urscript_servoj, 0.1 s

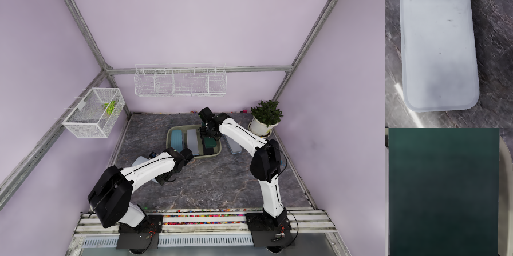R joints 35 125 116 -60 11 27, 440 -49 127, 40 2 -92, 7 -100 1, 68. L joints -42 90 58 -67 -31 -101, 228 216 85, 23 47 -85, 84 -54 -7, 88. Camera -53 57 795, 63 0 -77, -1 -100 -1
servoj([0.6036, 2.1819, 2.0193, -1.0548, 0.1987, 0.4700]) # right
rq_move(62) # right
servoj([-0.7260, 1.5760, 1.0156, -1.1629, -0.5447, -1.7545]) # left
rq_move(3) # left

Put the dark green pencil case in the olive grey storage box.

servoj([0.6039, 2.1819, 2.0199, -1.0562, 0.2010, 0.4706]) # right
rq_move(180) # right
servoj([-0.7449, 1.5298, 0.9774, -1.1634, -0.5162, -1.8355]) # left
rq_move(0) # left
